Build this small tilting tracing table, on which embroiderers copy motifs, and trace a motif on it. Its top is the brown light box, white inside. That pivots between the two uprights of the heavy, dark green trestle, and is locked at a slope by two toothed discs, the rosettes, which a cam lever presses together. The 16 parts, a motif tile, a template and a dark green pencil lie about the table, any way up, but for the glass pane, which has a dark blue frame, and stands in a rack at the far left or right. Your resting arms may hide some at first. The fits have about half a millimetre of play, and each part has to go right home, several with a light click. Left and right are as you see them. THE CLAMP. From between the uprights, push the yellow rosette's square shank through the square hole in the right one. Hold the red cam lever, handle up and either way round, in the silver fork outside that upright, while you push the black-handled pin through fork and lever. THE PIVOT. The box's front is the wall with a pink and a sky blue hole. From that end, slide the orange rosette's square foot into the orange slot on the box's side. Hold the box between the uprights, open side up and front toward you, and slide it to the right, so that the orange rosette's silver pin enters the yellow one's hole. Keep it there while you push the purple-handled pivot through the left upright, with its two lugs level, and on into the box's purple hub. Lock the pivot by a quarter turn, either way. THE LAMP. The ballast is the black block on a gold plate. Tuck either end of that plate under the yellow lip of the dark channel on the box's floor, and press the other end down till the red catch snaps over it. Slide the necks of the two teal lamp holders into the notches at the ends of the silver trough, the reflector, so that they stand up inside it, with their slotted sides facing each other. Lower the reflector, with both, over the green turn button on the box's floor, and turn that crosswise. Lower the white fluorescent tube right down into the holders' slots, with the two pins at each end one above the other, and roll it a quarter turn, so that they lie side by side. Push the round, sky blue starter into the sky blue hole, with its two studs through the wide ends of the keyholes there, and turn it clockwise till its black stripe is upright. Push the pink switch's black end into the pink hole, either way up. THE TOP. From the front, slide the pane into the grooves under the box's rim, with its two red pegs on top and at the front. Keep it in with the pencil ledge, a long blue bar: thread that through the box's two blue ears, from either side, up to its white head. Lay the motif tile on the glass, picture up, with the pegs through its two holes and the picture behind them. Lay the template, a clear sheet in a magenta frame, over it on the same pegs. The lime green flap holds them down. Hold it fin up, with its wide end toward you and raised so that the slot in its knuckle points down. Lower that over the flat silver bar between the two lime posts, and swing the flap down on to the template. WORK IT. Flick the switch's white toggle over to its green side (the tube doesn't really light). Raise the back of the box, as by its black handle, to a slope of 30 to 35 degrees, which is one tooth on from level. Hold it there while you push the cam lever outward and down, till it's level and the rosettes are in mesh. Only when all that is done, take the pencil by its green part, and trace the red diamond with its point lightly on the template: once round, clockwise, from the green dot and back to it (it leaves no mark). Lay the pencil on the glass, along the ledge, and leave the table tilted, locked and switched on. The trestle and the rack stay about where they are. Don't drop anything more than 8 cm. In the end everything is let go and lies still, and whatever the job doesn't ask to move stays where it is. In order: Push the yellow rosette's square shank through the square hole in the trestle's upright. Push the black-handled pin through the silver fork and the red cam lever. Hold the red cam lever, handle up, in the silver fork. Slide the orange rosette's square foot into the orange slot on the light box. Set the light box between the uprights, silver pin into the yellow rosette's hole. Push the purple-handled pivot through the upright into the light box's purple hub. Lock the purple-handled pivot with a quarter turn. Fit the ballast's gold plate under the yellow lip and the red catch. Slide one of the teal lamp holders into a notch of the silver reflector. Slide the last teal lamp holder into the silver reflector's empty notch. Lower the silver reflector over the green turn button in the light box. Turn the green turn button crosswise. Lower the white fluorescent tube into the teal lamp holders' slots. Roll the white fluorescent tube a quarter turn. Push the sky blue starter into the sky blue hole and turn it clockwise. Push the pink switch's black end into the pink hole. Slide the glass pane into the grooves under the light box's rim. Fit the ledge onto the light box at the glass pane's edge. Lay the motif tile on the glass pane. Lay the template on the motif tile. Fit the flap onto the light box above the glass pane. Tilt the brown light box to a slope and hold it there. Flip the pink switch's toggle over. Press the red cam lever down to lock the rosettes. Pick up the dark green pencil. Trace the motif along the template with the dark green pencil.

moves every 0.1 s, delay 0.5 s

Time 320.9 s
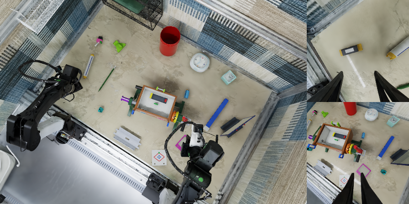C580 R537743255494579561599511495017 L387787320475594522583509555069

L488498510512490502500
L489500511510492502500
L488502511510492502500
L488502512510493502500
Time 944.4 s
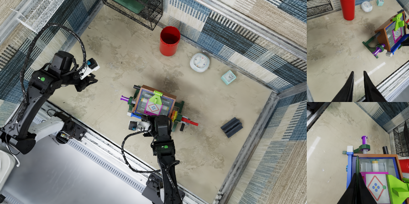C580 R486765280450564558532451581007 L433741319556580519548487413021

R503513501
R502514500
R501513498
R501511497
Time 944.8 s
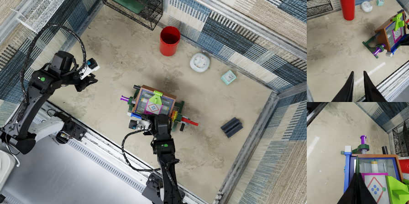C580 R486765281450563559532450580007 L433741319556580519548487413021

R501510496
R501510496
R501510496
R501510496
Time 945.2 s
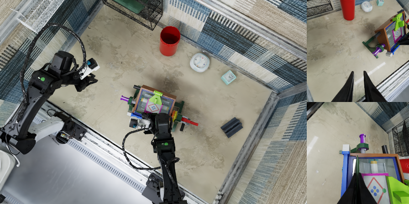C580 R486767283450563560532449580007 L433741319556580519548487413021

R500508496
R499504498
hold
R499501499499499501514
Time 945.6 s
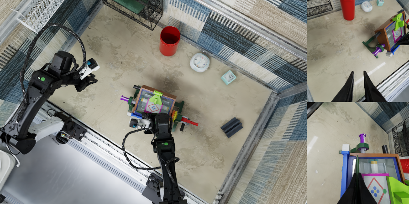C580 R487767283450563560532449580007 L433741319556580519548487413021

R499501499499499501506
hold
hold
hold
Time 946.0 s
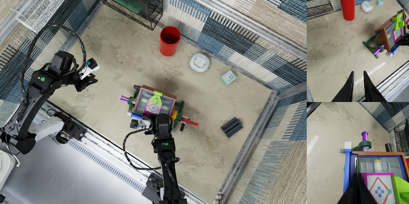C580 R487769282450563559532449580007 L433741319556580519548487413021

hold
hold
hold
hold
